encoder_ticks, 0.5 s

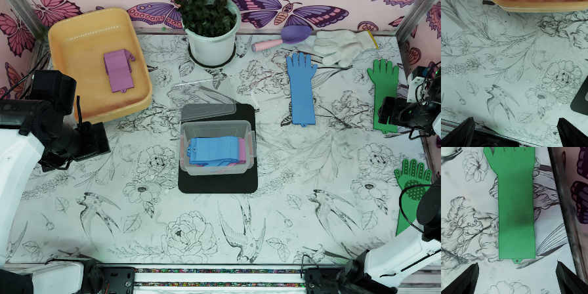R joints -24 108 76 -31 -5 -12, 419 -472 79, 45 -9 -89, -19 -98 0, 85. L joints -2 82 74 -74 -4 -22, 269 305 174, 15 5 -99, 34 -94 0, 91. Camera 5 5 864, 38 0 -93, 0 -100 1
1777,3281,2913,1695,1986,1916,85,2023,2980,2894,1204,1999,1798,91

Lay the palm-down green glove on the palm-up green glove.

1777,3330,2844,1813,1985,1914,86,2023,2980,2894,1204,1999,1798,91
